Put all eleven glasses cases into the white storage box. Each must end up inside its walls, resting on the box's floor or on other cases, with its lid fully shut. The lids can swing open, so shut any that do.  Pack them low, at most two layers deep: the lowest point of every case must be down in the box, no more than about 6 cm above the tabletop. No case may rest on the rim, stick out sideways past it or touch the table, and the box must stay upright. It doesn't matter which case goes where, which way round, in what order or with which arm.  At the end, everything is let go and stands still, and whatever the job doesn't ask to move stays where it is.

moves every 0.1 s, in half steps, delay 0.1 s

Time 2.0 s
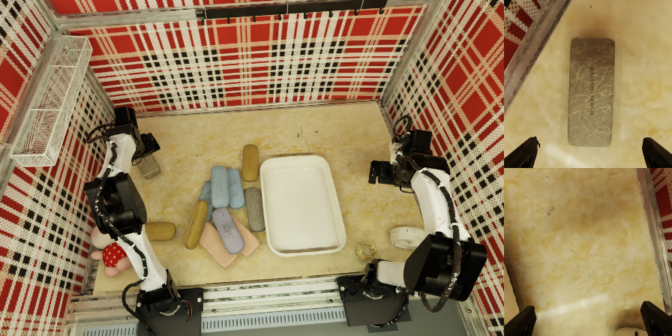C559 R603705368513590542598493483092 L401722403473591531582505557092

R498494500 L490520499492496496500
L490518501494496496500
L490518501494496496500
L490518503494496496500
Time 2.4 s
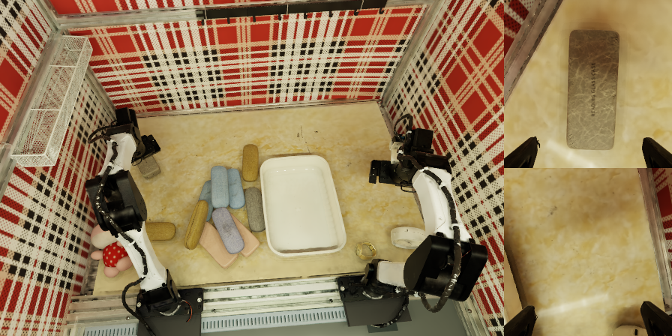C559 R603704367512590541599494484092 L401725403475593528582505557092

L492514502494496496500
L492508498496496498500
L494504496
L492502496
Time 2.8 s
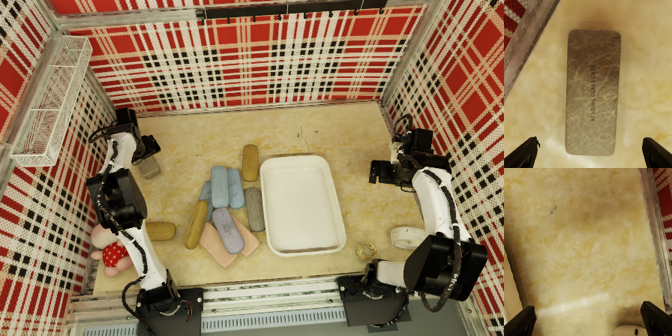C559 R603704367512590541599494484092 L400727404475593527582505557092

L492504496
L494502496
L494502496
L496502498
L498504498
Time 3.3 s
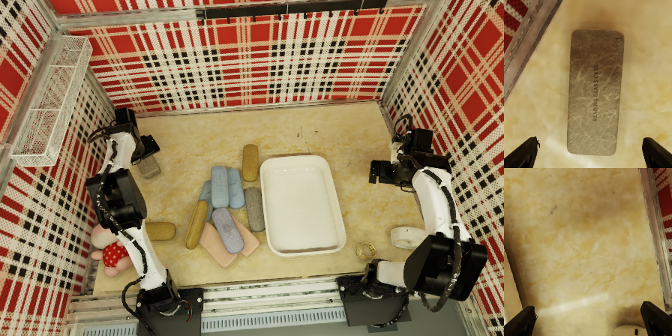C559 R603704367512590541599494484092 L400727403475593526581505558092

L500504498
hold
hold
hold
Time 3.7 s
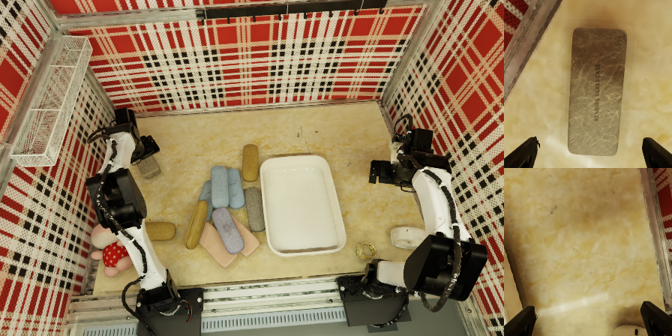C559 R603704367512590541599494484092 L400727403476594525581505559092

L491512520500504500500
L484526539500506500500
L477542553500508500500
L477554551498510498500
L486562533498510500500
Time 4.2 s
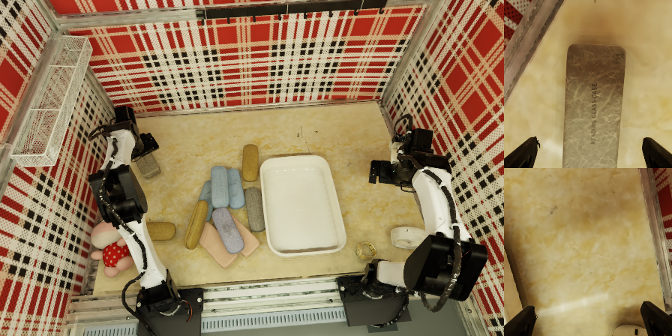C559 R603704367512590541599494484092 L397732409476594526581505558092

L493562522500510500500
L499540512502508500500
L502536506502508500500
L504538498502506500500
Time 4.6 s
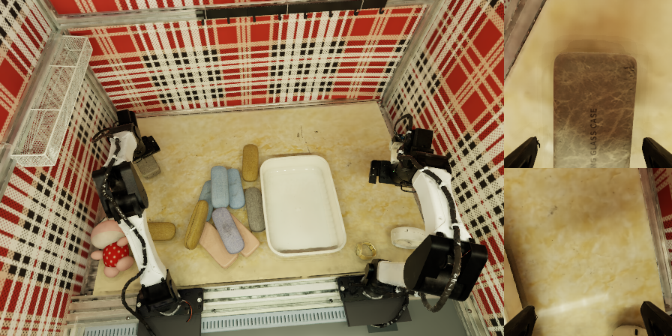C559 R603704368512590541599494484092 L395740412477594525582505557092

L504534496500506500489
L502524496500504500489
L500506504504504502494
L500506504
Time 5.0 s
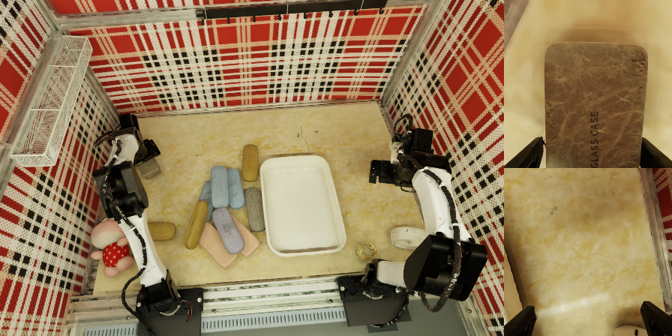C559 R603704368512590541599494484092 L396743411478594525583505556082

L500506500
L500504500
L500500500500504502489
L500498502502502500489
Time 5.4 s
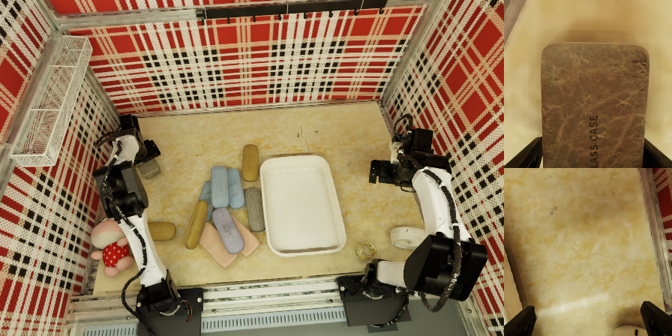C559 R603704368512590541599494484092 L396744411477594526583505555080

L500498502502502500493
hold
L500496500
L500494500
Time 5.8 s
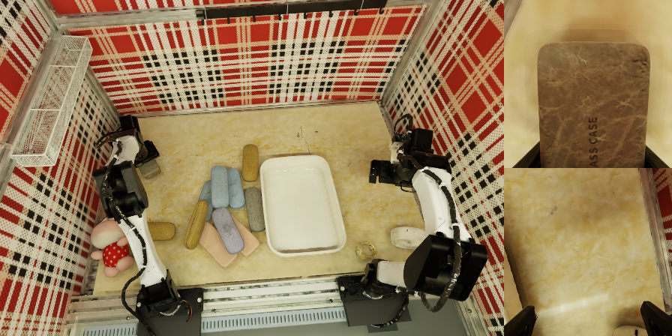C559 R603704368512590541599494484092 L396745411478594526584505554071

L500490500500500500460
L500488500500500500460
L500458500500500500460
L500430500500500500460
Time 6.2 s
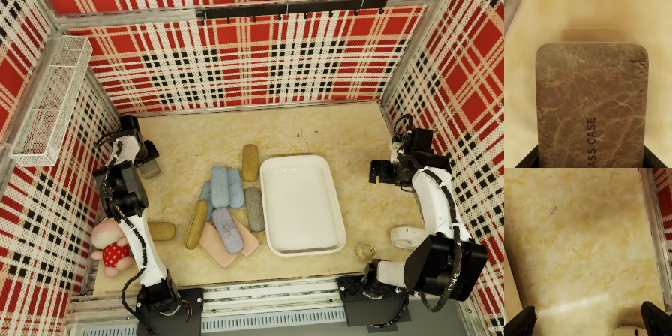C559 R603704368512590541599494484092 L396745411478594526584505554068

L500430502500500500460
L498440506
L500458502
L500466500
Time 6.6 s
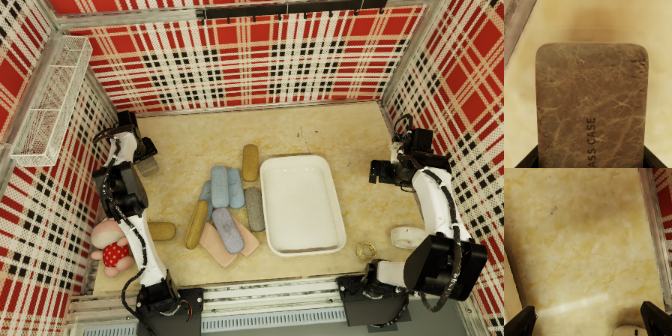C559 R603704368512590541599494484092 L396741411478594525584505554068

L500464502
L498464506506498502490
L498464508508498502490
L497466510508498502490
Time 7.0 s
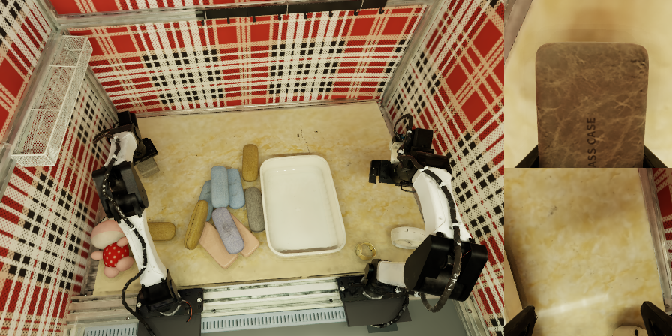C559 R603704368512590541599494484092 L396740410479595523584505554068

L498474508506500502490
L498488506
hold
L502510498
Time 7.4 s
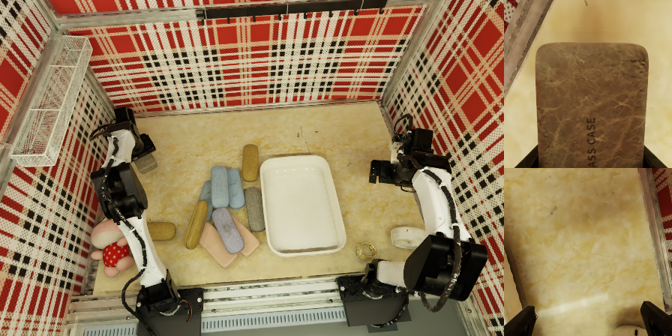C559 R603704368512590541599494484092 L396735412478594527584504554068

L500510498
L500510498
L502508498
L500508498
L500508498
L500508498
L500508498
L500508498
L527496492498510500490
L551486485498520500490
L573474478498530500490
L589454483504536500490
L595438491508540500490
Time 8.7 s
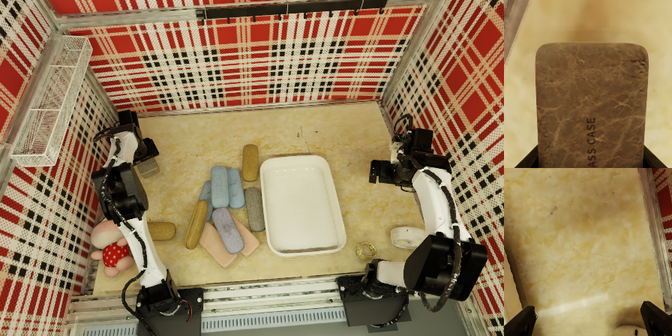C559 R603704368512590541599494484092 L401737407480595524587507548068

L593438491510540501490
L589446489508540500490
L587454485504540498490
L589458483504540498490
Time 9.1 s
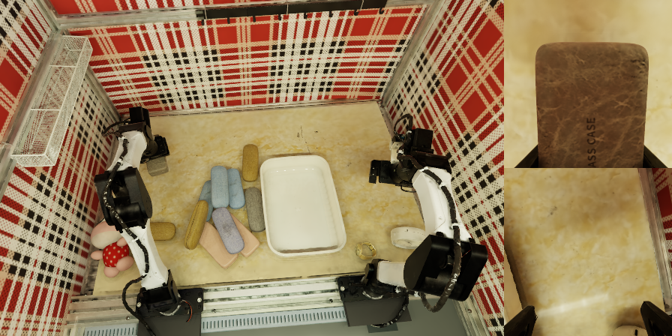C559 R603704368512590541599494484092 L414728405484594530595506531068

L591458479502540498490
L594458473500540498490
L592458475500542498490
L592460471500542498490
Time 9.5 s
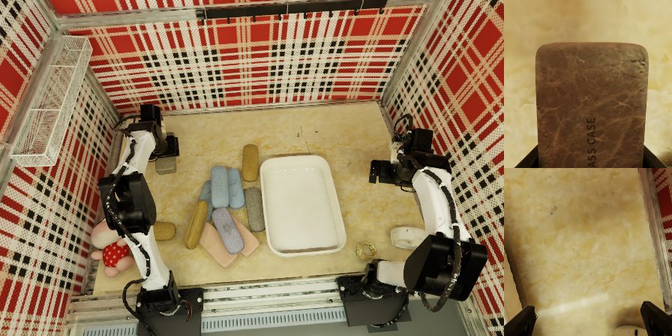C559 R603704368512590541599494484092 L427722402489594533599507514068

L590462469498540498490
L592466467498540498490
L594466467498542496490
L594468467500542496490
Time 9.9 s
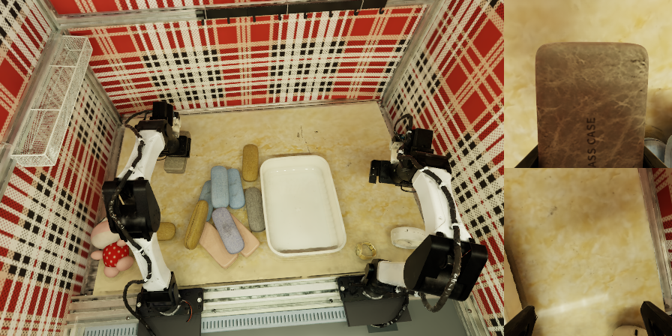C559 R603704368512590541599494484092 L439717399495594535600507495068

L594470467500542496490
L596474466500542496490
L598480466500542498490
L598486464498544498490
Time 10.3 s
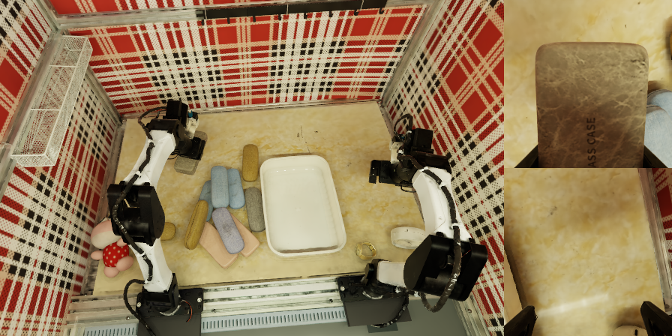C559 R603704368512590541599494484092 L452713395502594535597507476068

L596488464498544496490
L594490465498542496490
L594490467500542496490
L596488468502542496490
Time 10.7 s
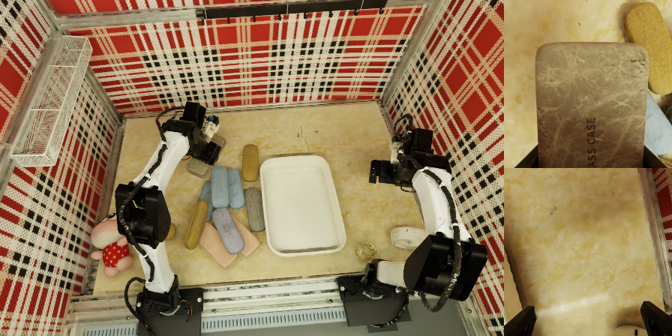C559 R603704368512590541599494484092 L466713390508594532590507457068

L598488470502544494490
L598488470502544494490
L598488472500544494490
L600488474500544494490
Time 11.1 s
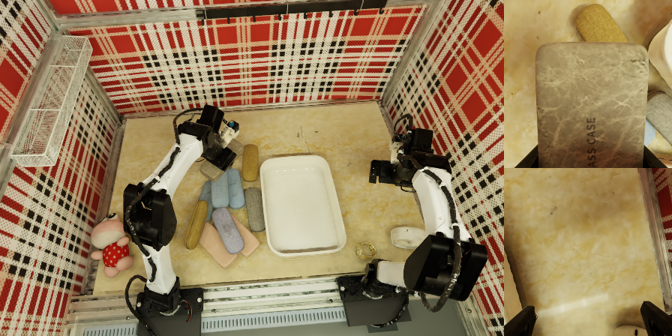C559 R603704368512590541599494484092 L479712385515594530579507439068

L602494474500544494490
L600508472496542496490
L598518470494542498490
L598518470492542500490
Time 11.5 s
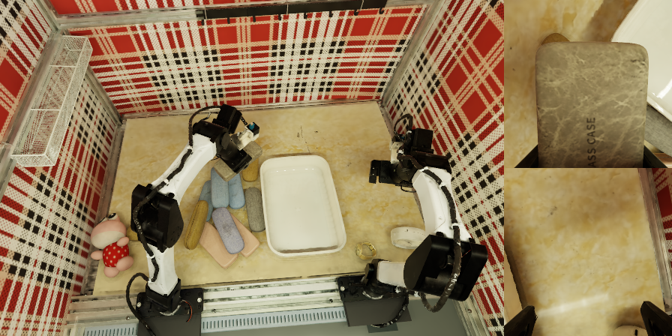C559 R603704368512590541599494484092 L492709381522593529566508425068

L598514470494544498490
L598512468494544498490
L596514466494544498490
L596516464492544498490
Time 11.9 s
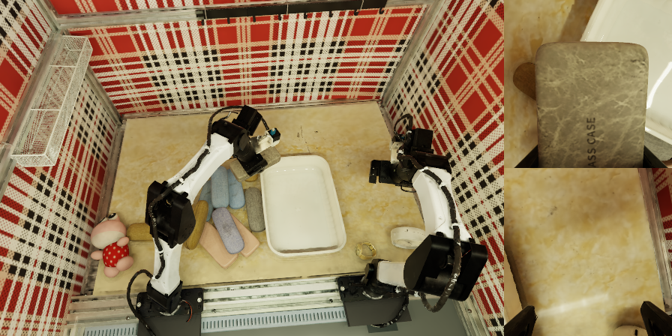C559 R603704368512590541599494484092 L506709378527593525549509414068

L596518462492544498490
L594518461492544500490
L593518459492544500490
L566518466490534499490
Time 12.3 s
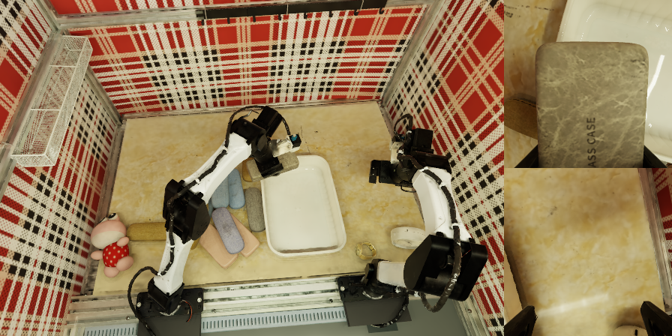C559 R603704368512590541599494484092 L519709375531593520531510406068

L558524471492528502490
L549528477492526502490
L553530483496524502490
L545538489498518502490
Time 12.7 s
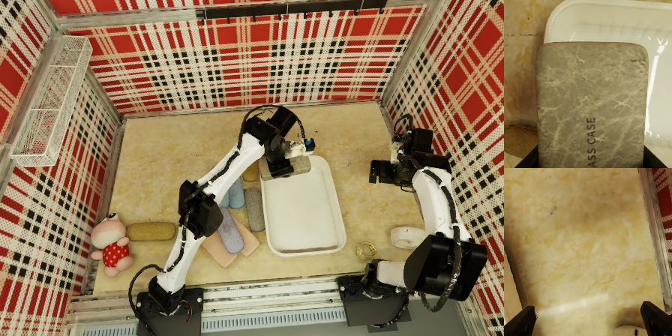C559 R603704368512590541599494484092 L527710374533593517519511403068

L535540490498514502490
L524538497498510502490
L520534507502506500490
L521532509
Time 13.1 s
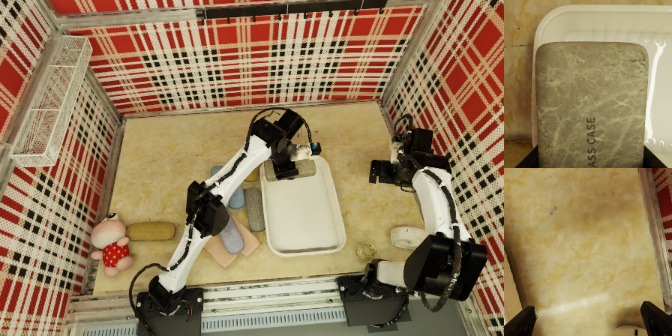C559 R603704368512590541599494484092 L531713373533593516514512402068

L521532511504504500490
L521534509
L523536509504504500490
L524530505
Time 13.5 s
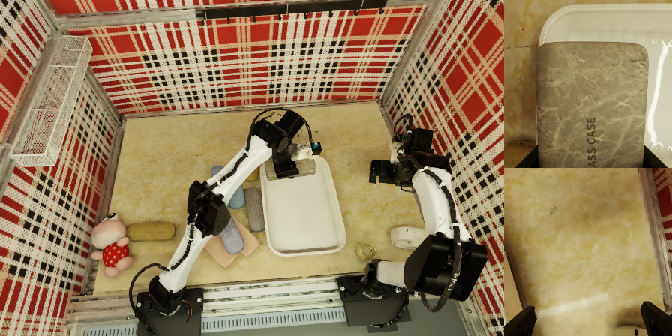C559 R603704368512590541599494484092 L531714375532593518514514402068

L522524503
L518524497
L516524495498506500490
L516526495496506500490
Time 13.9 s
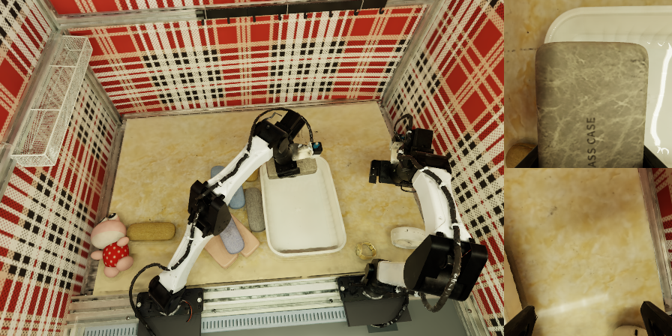C559 R603704368512590541599494484092 L532715377533592520514517402068

L514526493496506500490
L514522495
L512512495
L508506496
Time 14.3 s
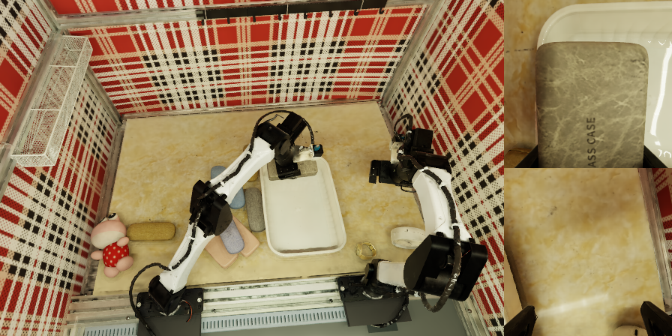C559 R603704368512590541599494484092 L533718376532593519512516402068

L506500498
L502498498
hold
hold
